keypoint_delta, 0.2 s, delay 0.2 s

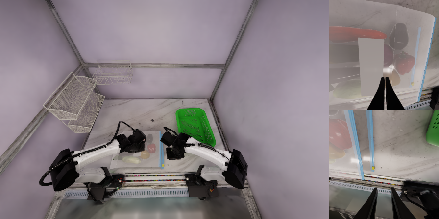R 66 786 235, -11 99 -3, 99 11 11, 28. L -153 818 309, 18 94 28, 98 -20 5, 0. Camera 911, 1 78 63, 100 -2 0

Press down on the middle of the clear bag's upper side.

R484538486488495507478500500 L499513500517494498518497499
